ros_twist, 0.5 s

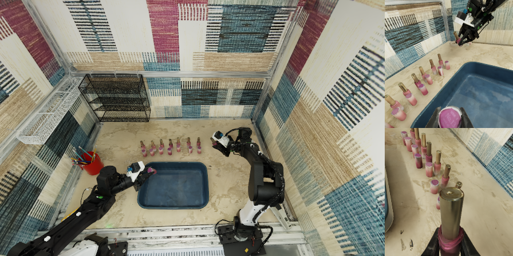R 413 -269 138, 56 64 -53, 81 -56 19, 24. L 269 82 194, 47 -85 -24, -88 -44 -17, 24. Camera -116 -48 911, 65 -10 -75, -14 -99 2

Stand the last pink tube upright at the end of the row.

right_twist: {linear: {x: 0.101, y: 0.000, z: -0.054}, angular: {x: 0.46, y: 0.06, z: 0.16}}
right_gripper: {position: 0.000}
left_twist: {linear: {x: 0.046, y: 0.040, z: -0.023}, angular: {x: 0.11, y: 0.27, z: 0.38}}
left_gripper: {position: 0.000}
